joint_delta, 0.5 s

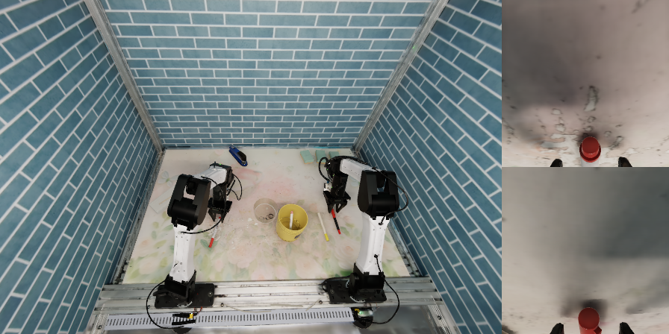R joints -2 130 95 -79 1 -3, 325 -316 19, -40 -1 -91, 2 -100 0, 33. L joints -17 125 87 -76 1 -4, 287 210 20, -39 10 -91, -23 -97 -1, 34. Camera -121 89 876, 64 -3 -77, -2 -100 1

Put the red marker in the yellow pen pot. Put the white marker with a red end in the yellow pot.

R498508495517501498489 L498508495521502492488
